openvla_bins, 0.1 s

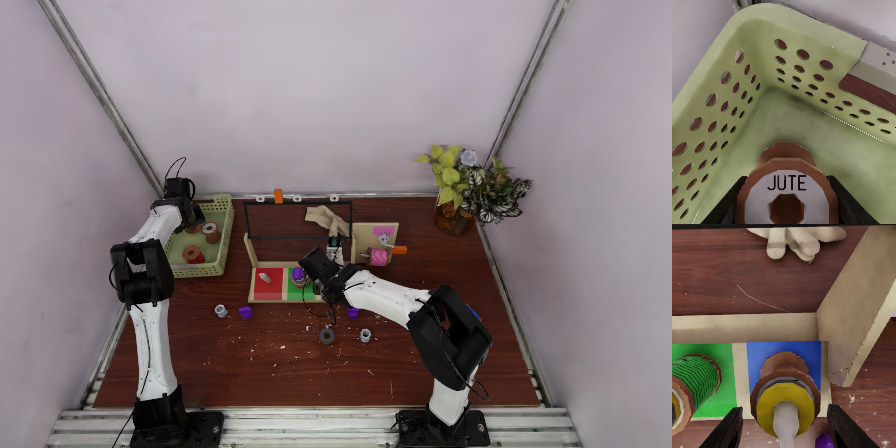R -3 149 908, 1 3 100, 100 1 -2, 60. L -499 -9 1108, -30 14 95, 85 -41 33, 53. Camera 900, -1 -63 -77

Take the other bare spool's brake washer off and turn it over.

128 128 128 128 128 128 166 128 128 128 128 128 128 36
